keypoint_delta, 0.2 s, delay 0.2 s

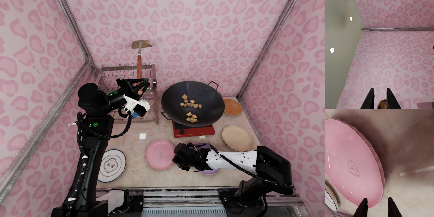R 52 809 293, -44 85 28, 72 52 -47, 25. L -73 313 401, 84 -17 52, 13 99 11, 18. Camera 871, -2 75 66, 100 3 0

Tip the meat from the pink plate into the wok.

R524464496497499501505503500 L551517515509479479513516482
